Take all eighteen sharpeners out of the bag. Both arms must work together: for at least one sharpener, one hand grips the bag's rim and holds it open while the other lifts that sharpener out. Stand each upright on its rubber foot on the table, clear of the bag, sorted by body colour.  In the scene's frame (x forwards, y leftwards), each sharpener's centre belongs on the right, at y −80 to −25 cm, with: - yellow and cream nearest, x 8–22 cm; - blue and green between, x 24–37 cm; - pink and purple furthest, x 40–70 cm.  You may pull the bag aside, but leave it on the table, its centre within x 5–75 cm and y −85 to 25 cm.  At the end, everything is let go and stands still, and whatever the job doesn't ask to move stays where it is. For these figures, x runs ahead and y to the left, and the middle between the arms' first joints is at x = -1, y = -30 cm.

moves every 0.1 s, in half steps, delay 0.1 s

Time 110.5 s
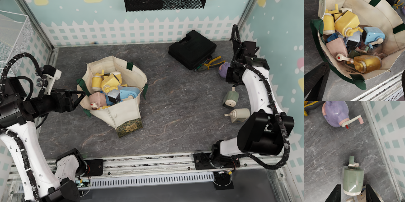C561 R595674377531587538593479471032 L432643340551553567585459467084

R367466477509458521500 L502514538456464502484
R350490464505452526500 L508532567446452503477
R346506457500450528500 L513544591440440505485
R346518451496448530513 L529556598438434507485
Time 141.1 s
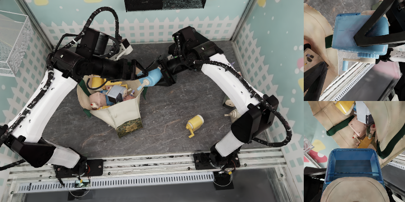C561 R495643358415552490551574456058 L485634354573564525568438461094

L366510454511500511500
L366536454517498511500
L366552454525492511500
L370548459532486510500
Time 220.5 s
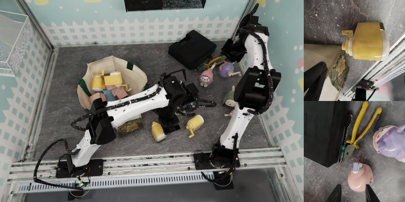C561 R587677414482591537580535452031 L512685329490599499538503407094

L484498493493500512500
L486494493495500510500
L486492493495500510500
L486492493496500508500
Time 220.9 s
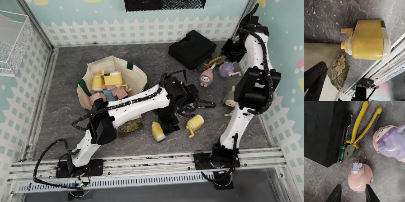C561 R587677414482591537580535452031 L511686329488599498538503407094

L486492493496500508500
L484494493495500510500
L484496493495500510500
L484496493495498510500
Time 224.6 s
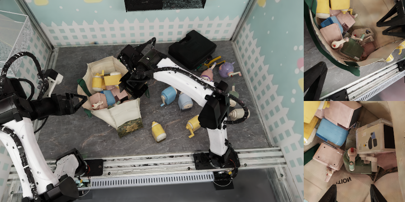C561 R471670354454589498576539448043 L433644335553559560584453473094

R495510488 L478476539527500516500
R497506488 L480480533523500515500
R497508486 L482484529519500513500
R499506486 L485486523515498511500
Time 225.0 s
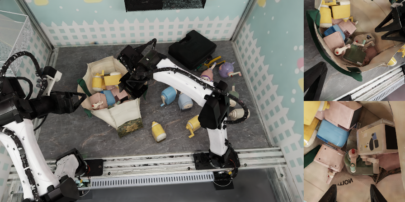C561 R470670355453588499575539446043 L432642337552556564585457469094

R499504488 L487490517512498509500
R501500490 L491494512508498506500
R502498492 L494498508
R502498492 L496500504
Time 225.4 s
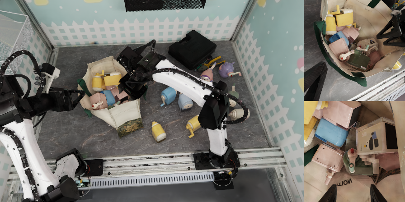C561 R470671354453588498575539446043 L430641339550554568586462466094

R502498494 L498502500
R502498494 L498504498
R502498494 L500504498
R502498496
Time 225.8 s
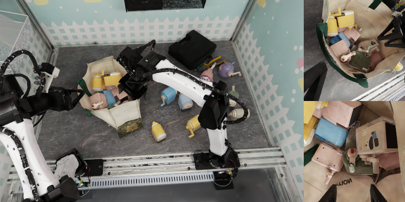C561 R470671354453588498575539446043 L430641340549554568587463466094

hold
hold
hold
hold
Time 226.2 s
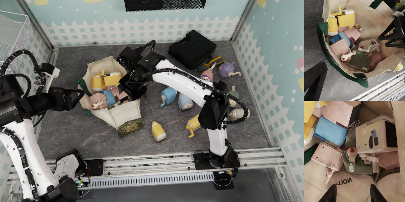C561 R470671353453588497575538447043 L430641340549554568587463467094

hold
hold
hold
hold
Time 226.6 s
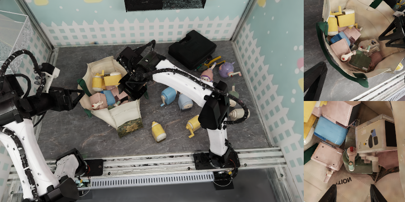C561 R470671353453588497575538447043 L430641340549554568587463467094

hold
R492500496510502493500
R485498489521506485500
R475508487529510480500
R466518492533512478500
R469548508525512481500
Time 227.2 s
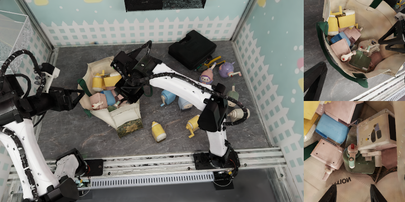C561 R467670349457590505577539450043 L430641340549554568587463467094

R468572526517512487500
R472582536509510490500
R474580543508510492500
R474564539508506496500
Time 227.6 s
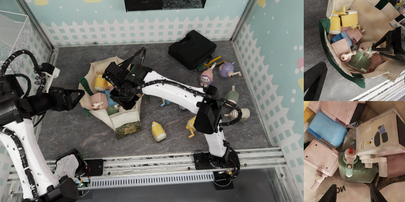C561 R464678347464593510579536450043 L430641340549554568587463467094

R476552537510506499500
R480538531508504500500
R484530529508504498500
R488524527508504498460
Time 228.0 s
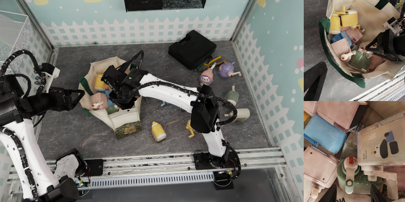C561 R462683349464593511578537450043 L430641340549554568587463467094

R491524526506504498460
R493522524506504498477
R493524524506504496491
R493524524506504496491
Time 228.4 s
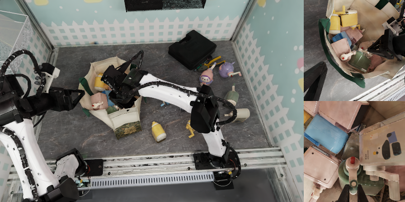C561 R461683349463592512578537450010 L430641340549554568587463467094

R493522522506504496491
R493522522506504496491
R493522522506504496491
R495522522506504496491
R495522522506504496491
R495522522506504496491
R495522522506504496491
R495522522506504496491
R495522520506504496491
R495522520506504496491
R495522522506504496491
R495522520506504496491
R495522520504504496491
R495522520504504496491
R495516514504502498517
R498510508502500498517
R498514506492496498514
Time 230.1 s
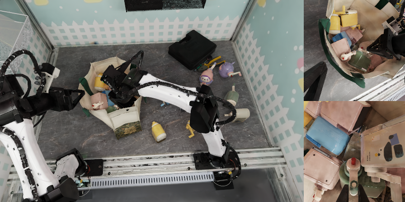C561 R460684351464592513578538449018 L430641340549554568587463467094

R504502498484494499500
R502488494476490501500
R500482494474488503500
R502474492480488505500
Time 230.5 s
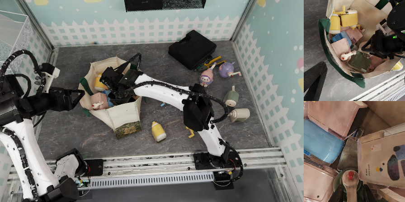C561 R459690352467594507579532448025 L430641340549554568587463467094

R507476486486490503500
R507472484490492503474
R503470488494494506474
R505472486494494504489
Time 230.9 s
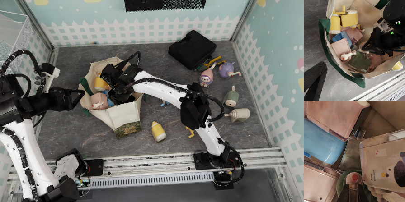C561 R459690353466594503580531448010 L430641340549554568587463467094

R509476484494494502492
R509476484494494502492
R509478486494496502492
R509482488496496502492
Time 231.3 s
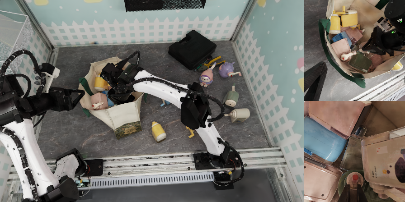C561 R459688352465594501580531449009 L430641340549554568587463467094

R507486490
R506488492
R506488492
R508488494
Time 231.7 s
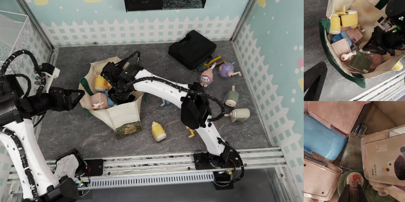C561 R459688352464593500580530449009 L430641340549554568587463467094

R508488494
R506492498
R504500502
R502506508
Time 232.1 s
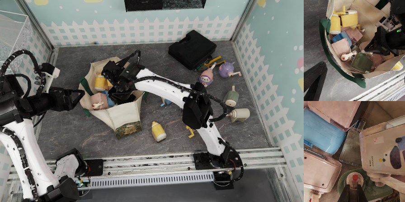C561 R460685350463593497581530449009 L430641340549554568587463467094

R502508508
R502508508
R502508506
R502508506
R502508508
R502508508
R502508506
R500506504
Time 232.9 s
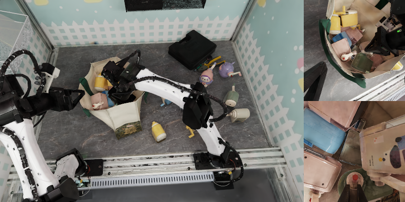C561 R460685350463593498581531450009 L430641340549554568587463467094

R500506502
hold
hold
hold
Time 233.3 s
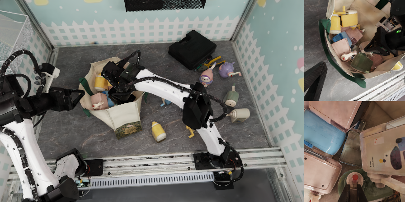C561 R460686351464593499581531449009 L430641340549554568587463467094

hold
R500484496
R500466492
R508436496500506502492
R514414503500510506492
R527394522501520514492
R536374536505526524492
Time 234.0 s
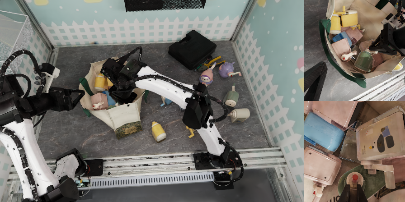C561 R463680350467594500581528448009 L430641340549554568587463467094

R551354553506536532492
R557334561512540543492
R557328559513540547492
R557338553515540549492
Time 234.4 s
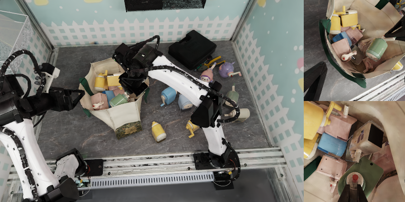C561 R475665358464593507569532435009 L430641340549554568587463467094

R558360545514536545492
R554378541514534541492
R524412529510522535492
R495438520508512529492
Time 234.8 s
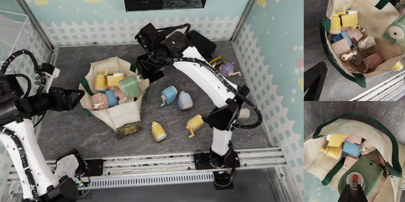C561 R489648365455587521550544425009 L430641340549554568587463467094

R475458511507502522492
R469464510507500522492
R469464510507498520492
R469464510507498520492
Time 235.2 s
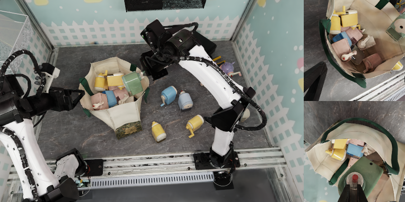C561 R491646366455586523546545423009 L430641340549554568587463467094

R471464510509498521492
R473464511509498519492
R477468509507498516492
R486474505505498510492
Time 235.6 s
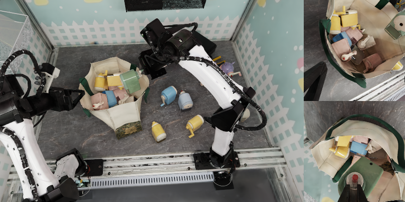C561 R489644367451583524543548424009 L430641340549554568587463467094

R492482502504498506492
R498494500
hold
R502504500
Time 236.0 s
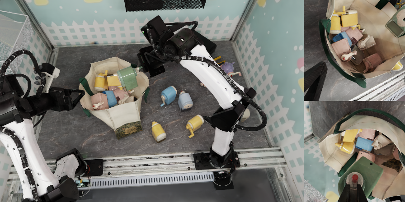C561 R487641367447581526541551425009 L430641340549554568587463467094

R502504498
R502504498
R502504498
R504504500
R502504500
R502504498
R502504498
R502504500
R534476510499492510492
R563446520501484520492
R602440540503480526492
R623442549507478526492
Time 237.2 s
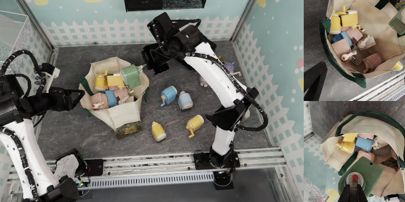C561 R493639371443579523541552425009 L430641340549554568587463467094

R620476547509476521492
R606514546505474512492
R594552543502474504492
R590576543498476500492
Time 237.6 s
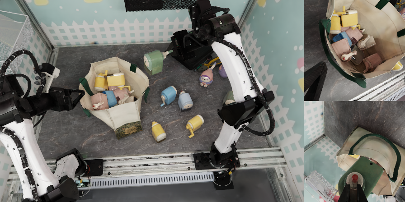C561 R516635383437573526538558428009 L430641340549554568587463467094

R590598543492480496492
R590614543488482495492
R590622533486484495492
R593624525486484495492
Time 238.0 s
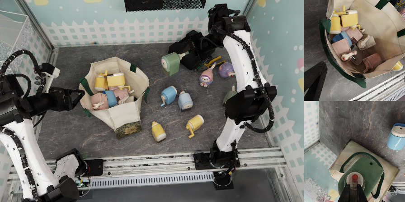C561 R531646390438575523543557430009 L430641340549554568587463467094

R594622511488482497492
R596618505488482499492
R601616490492478504492
R603612480494474508492
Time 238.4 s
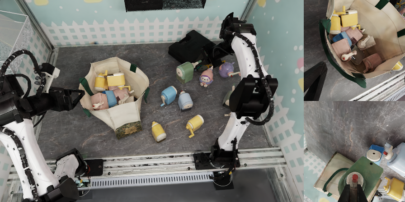C561 R552666394442580515549549428009 L430641340549554568587463467094

R598596467503468514492
R588578461513462521492
R554568461519462523492
R524564467519466523492
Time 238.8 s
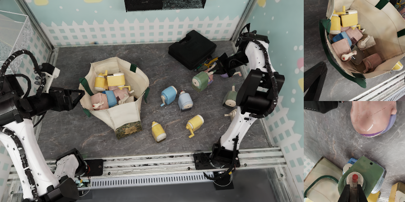C561 R571680391440579513556553437009 L430641340549554568587463467094

R495558476513474521492
R483552485507482518492
R482536491501490518492
R482524493495496516492
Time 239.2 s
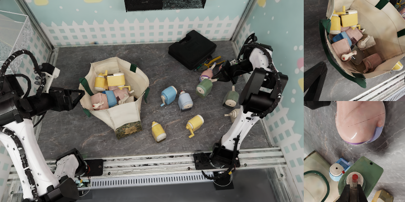C561 R575687388436576512562560449009 L430641340549554568587463467094

R482516491493498516492
R483514487491500516492
R481512485489500515492
R481512485487502517492
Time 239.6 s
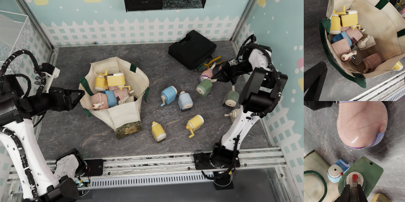C561 R575688389436575513563562452009 L430641340549554568587463467094

R485510485487502513492
R487508487489502511492
R493502490492502506492
R496498494
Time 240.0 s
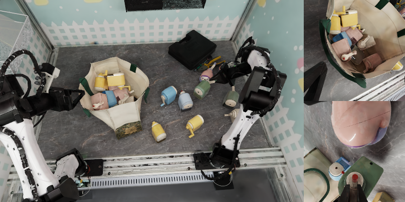C561 R573690388432572511559563450009 L430641340549554568587463467094

R498498496
hold
hold
hold
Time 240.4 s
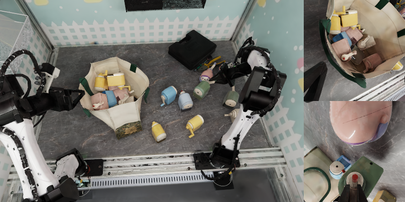C561 R572689387431572510558563448009 L430641340549554568587463467094

hold
R498514504502490500492
R496528506502482500492
R498540508502482500492
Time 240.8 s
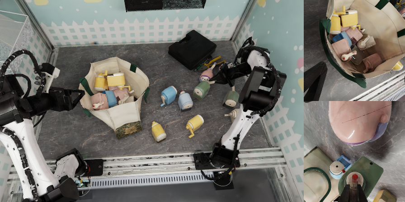C561 R572690387430571508558563448009 L430641340549554568587463467094

R499538510504484498492
R500528508508488496492
R499524510510492497492
R501518510508494496492
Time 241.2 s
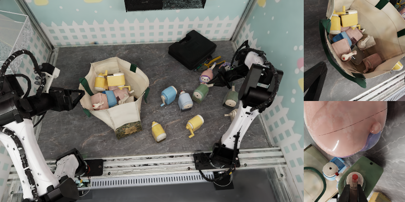C561 R572696387429570503559563449009 L430641340549554568587463467094

R502516506506494496492
R502510506506494496492
R502508504504496496492
R502508504504496496522
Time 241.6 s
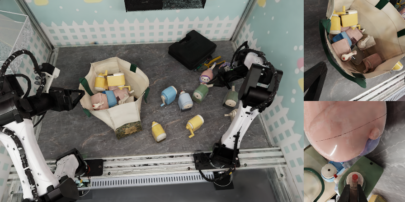C561 R572697387429570504560563451009 L430641340549554568587463467094

R500508504504496496522
R500506504504496496517
R502506502
R502506502
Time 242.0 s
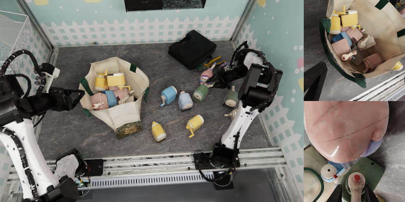C561 R572697388429571504561564452029 L430641340549554568587463467094

R504506500
R524484497
R542462494
R566422494
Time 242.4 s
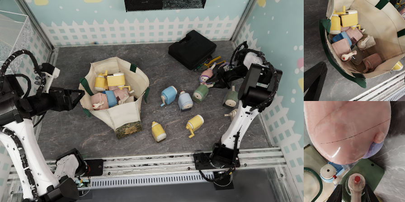C561 R572697388429571504561564454029 L430641340549554568587463467094

R589392489
R565414482494500500500
R530452470488498501500
R498488462482496505500
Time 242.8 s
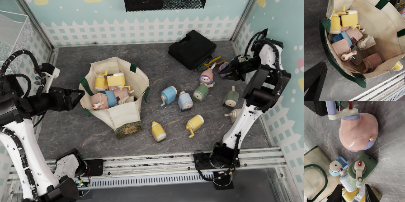C561 R585684391432572511562566457029 L430641340549554568587463467094

R490498471484496505500
R493496480488496503500
R495496482490498501500
R495494484490498501500
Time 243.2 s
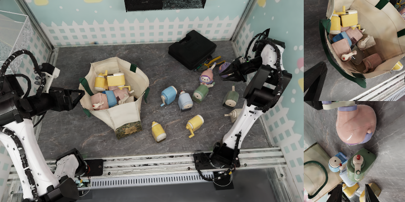C561 R585684389430571508562565456029 L430641340549554568587463467094

R495492486490500501500
R495490486492500502500
R493492486492500504500
R493492484490500505500
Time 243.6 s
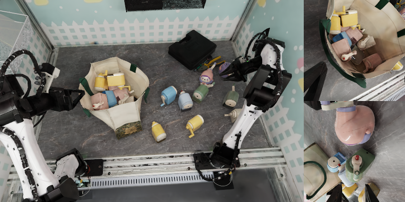C561 R585684389431572507563564456029 L430641340549554568587463467094

R491492483490502505500
R491492483490500505500
R491494483490500505500
R491494483490500505500
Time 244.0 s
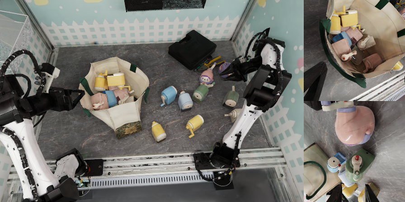C561 R586684389432573507563564457029 L430641340549554568587463467094

R461480478498492500500 L504508506496510508491
R433468472504482494500 L509516513491520518491
R398450464517470489500 L519528521486532531486
R382430463531464482500 L518538529484538541490
R380420463547462479500 L526552536483546549485
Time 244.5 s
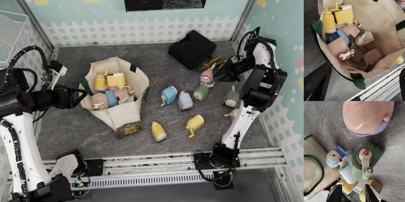C561 R574682385432573499569563463029 L434643342555561558584466457080

R384426469557464477500 L530560542483550553490
R389438478565466480514 L541574546481552555485
R394446498573466482514 L545580549483552555490
R393450512583468489518 L545580549485552555495
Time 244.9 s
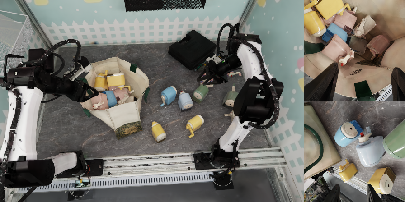C561 R551669370438578492579561490039 L444653349554578532573476436061

R391448520587468493511 L541576550487552557500
R385444520590470499516 L535572546491554558500
R378436525592470503511 L532572536491554558500
R373432523594472511516 L523572523491550554500
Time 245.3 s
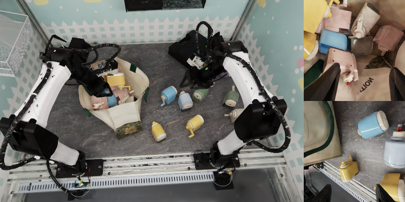C561 R533664358443582497580556523060 L455665358539591509555485418059

R369428521593474517511 L517572519493546548500
R371424517593476523516 L505568510496534538500
R369414515591478529511 L498564506498524530500
R379408515586482535516 L490542505501514520500
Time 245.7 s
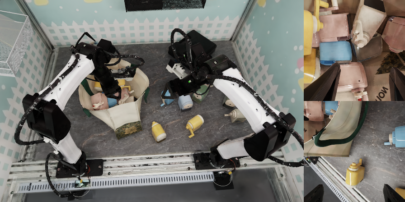C561 R516661347443582505571545554081 L462676361522598498537490408059

R387406516580486541511 L488528503499508514500
R418414535564496540506 L488518505499504510500
R441418551552504539500 L488514501499504510500
R456422562542510536500 L488514501497502510500
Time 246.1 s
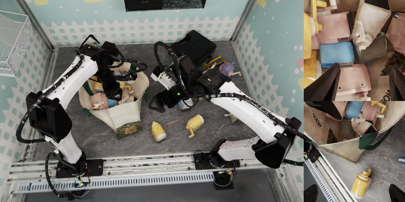C561 R505659339439579513560535572094 L462678361518598499534492406059

R461428558538510534500 L488514499498502508500
R461428552534508534500 L492512500498502508500
R461428550534506534500 L494508498
R461430548532504534500 L496504498
